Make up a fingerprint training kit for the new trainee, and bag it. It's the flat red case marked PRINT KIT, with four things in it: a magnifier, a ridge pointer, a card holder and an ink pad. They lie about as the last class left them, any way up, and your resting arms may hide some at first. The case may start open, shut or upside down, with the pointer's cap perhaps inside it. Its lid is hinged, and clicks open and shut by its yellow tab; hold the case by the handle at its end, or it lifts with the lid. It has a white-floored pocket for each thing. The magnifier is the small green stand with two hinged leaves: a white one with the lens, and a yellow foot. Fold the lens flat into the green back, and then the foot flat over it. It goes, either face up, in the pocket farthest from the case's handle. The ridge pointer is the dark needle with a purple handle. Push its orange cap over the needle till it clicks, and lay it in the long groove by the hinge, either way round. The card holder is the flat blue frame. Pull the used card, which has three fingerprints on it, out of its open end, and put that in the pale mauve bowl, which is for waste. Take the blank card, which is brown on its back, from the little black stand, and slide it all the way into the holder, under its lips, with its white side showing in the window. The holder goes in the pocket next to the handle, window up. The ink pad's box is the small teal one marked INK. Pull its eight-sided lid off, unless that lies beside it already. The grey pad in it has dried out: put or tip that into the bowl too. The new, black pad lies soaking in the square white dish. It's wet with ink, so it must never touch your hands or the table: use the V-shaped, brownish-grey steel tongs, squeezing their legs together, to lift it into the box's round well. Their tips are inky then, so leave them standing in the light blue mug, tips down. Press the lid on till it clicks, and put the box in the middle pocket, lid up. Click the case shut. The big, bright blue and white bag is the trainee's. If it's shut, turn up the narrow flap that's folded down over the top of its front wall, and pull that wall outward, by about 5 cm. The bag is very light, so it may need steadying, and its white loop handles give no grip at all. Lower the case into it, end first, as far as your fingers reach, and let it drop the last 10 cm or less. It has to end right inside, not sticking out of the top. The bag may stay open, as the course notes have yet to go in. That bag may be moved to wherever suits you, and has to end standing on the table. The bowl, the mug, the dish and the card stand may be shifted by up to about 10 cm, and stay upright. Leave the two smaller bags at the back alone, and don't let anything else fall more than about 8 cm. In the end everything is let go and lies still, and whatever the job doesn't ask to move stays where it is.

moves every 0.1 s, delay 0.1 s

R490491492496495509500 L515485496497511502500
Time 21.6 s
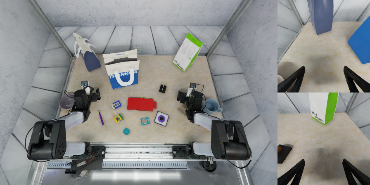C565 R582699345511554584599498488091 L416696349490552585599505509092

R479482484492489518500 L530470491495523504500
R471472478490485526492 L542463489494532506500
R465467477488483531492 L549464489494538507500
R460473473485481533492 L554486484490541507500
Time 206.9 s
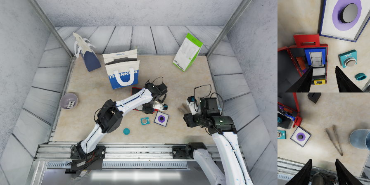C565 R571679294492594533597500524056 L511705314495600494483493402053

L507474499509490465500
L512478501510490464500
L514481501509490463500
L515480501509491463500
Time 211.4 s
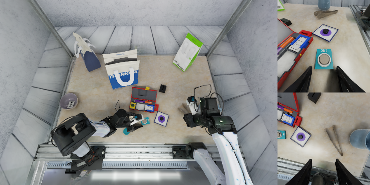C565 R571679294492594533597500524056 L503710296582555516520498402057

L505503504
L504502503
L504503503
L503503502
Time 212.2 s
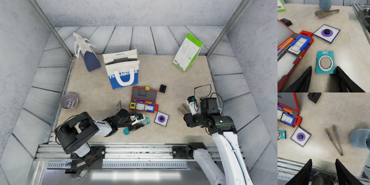C565 R571679294492594533597500524056 L505710297582555517521500402057

L499501499500500500460
L499501499500500500460
L499501499500500500460
L499501499500500500460
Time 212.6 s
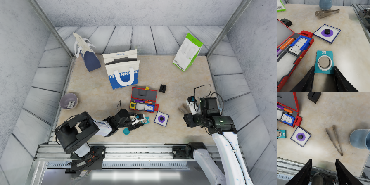C565 R571679294492594533597500524056 L505710297582555518521500402044

L499501498500500500460
hold
hold
hold
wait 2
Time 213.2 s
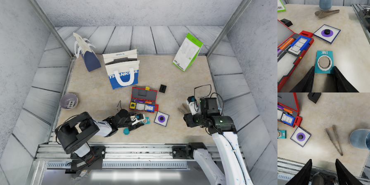C565 R571679294492594533597500524056 L505710297582555518521501402044

hold
hold
hold
R486503497500502500500 L499489500
R472507494 L499477500
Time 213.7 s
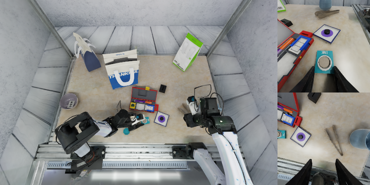C565 R570679294492594532597500525056 L505710297582555518521501402044

R462510492500505501500 L484469504499492504490
R464514491499510500500 L470464511500483507490
R466515493499514500500 L452468516500473511490
R467515495500516500500 L437480517498466516490
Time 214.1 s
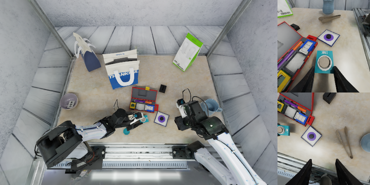C565 R556680291488594532595501531056 L501699298580555525528503404044

R467516497500517499500 L426491518495461519490
R467516498500516499500 L420495520494458521490
R466514498501516500500 L417494520494457521490
R465511499502515501500 L418487521495456521490
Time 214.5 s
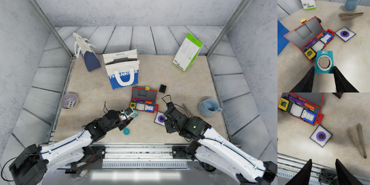C565 R542685287492595529597501526056 L483693302559564549558508419044

R462508500504514501500 L420478522498456519490
R459504502505513502500 L420474521499457519490
R457504502505512502500 L418476519500457519490
R458505501504512502500 L417478517500457518490
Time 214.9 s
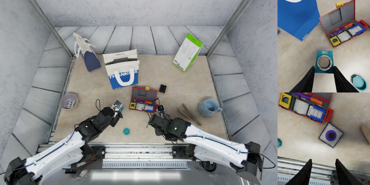C565 R530690284495596528598499519056 L462688309524573564583519448044

R459506500504511502500 L418481515501457518490
R459506500503511502500 L418485514501457519490
R459507499503510501500 L420489514501458519490
R459507499503509501500 L421490514502458518490
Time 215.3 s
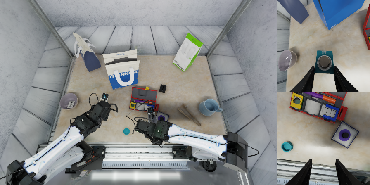C565 R515692282496596528599500513056 L440685315484575564593534484044

R460508498503509500500 L422489514503459518490
R461508498503509500500 L424488514504460518490
R461509498503508499500 L425487514505460519490
R462509498503508499500 L426486514506461520490
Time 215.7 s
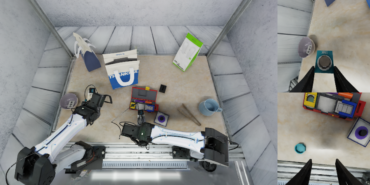C565 R500695280496596528600502507056 L417687319448571547585549520044

R463510498503507498500 L428485514506461520490
R464511497503507498500 L429483514506462520490
R465511497503507497500 L436482512506465519490
R467512496503507496500 L442483508505469519490
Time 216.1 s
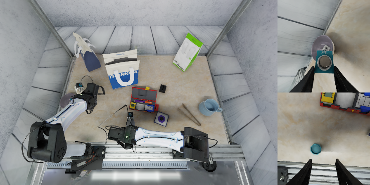C565 R484698278495596528600505502056 L397689325424561522562560550044

R482510500503506495500 L457484501496482517490
R498507502503504495500 L468486497486493514490
R510505505503503494500 L480488493475505512490
R511503506503502494500 L486489494468512510490
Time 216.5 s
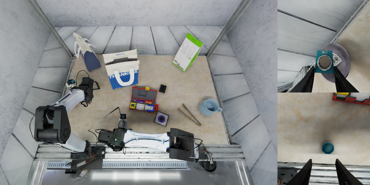C565 R475700276495596528600506499056 L385689328415553506546567558044

R510503506503502495500 L489492494462517509490
R509503506503502495500 L489494494460518508490
R507503506503502496500 L489497493458519507490
R505503504502501497500 L489500492457520507490
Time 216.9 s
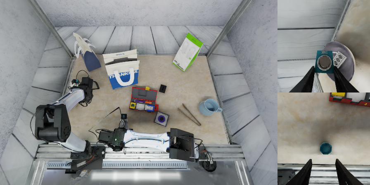C565 R477700276498596529600503498056 L384689328414551505550582527044

R502503503 L490501492456520507490
L490501494456520507490
L490497495456520507490
L490494495456520507490
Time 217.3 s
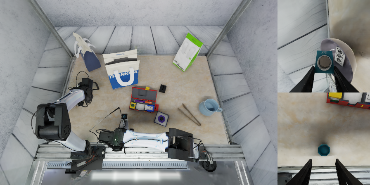C565 R478701277500595530600501497056 L383692328414550505550586489044

L490491495457520507490
L490490496456521507490
L490489497457521507490
L491489497457520507490
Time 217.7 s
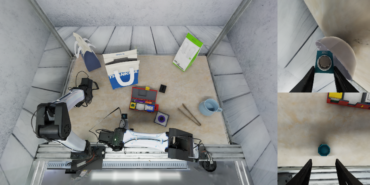C565 R478701277500595530600501497056 L383692328413550506539573444044

L491488498457520506490
L491488499457520506490
L491488499468514506490
L492489499479508505490
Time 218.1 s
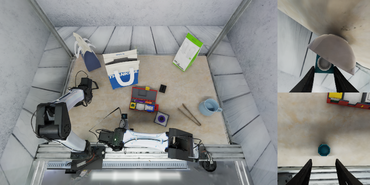C565 R478701277500595530600501497056 L382692329413550506521548415044

L492489498488503505490
L492489498492501505490
L493489497494500505490
L493489497496499505490
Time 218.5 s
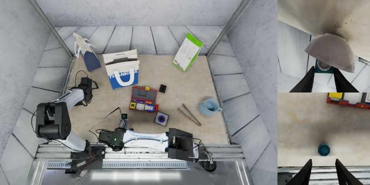C565 R478701277500595530600501497056 L382692329413549506515539409044

L494490497497499504490
L496494497497499502490
L498497497
L499499498
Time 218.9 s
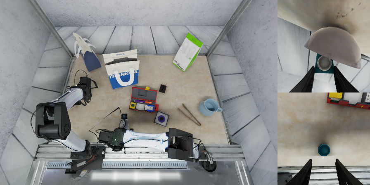C565 R478701277500595530600501497056 L380689329411546504515537408044

hold
hold
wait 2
R500507501 L501494499511494500490
R501514502500502500500 L501488498522489499490
